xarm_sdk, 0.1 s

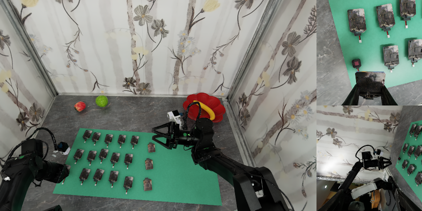R 294 -41 268, 7 100 0, 16 -1 -99, 75. L 194 347 88, 30 -14 -94, -24 -97 7, 33. Camera -99 -41 874, 67 -1 -74, 3 -100 4
right.set_servo_cartesian([293.6, -41.4, 267.6, -90.2, -9.0, -3.7])
right.set_gripper_position(670)
left.set_servo_cartesian([194.3, 346.6, 88.0, 175.8, -19.1, -12.3])
left.set_gripper_position(297)

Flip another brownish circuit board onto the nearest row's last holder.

right.set_servo_cartesian([304.8, -44.9, 261.1, -90.2, -8.6, -5.2])
right.set_gripper_position(674)
left.set_servo_cartesian([190.3, 362.5, 68.6, 177.3, -11.3, -8.7])
left.set_gripper_position(199)
